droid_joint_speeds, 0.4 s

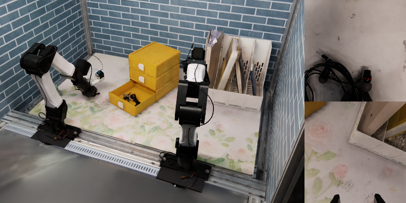R joints 11 66 55 -38 5 -20, 320 -259 188, 65 4 -76, 37 -89 27, 39. L joints 0 78 26 -4 2 28, 298 301 16, 55 -3 -83, -40 -89 -23, 13. Camera -777 -466 919, 75 29 -60, 36 -93 0

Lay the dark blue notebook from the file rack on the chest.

[-0.45, 0.00, -0.09, 0.29, -0.28, -0.20, 0.56, 0.00, 0.00, 0.00, 0.01, 0.01, 0.00, 1.00]
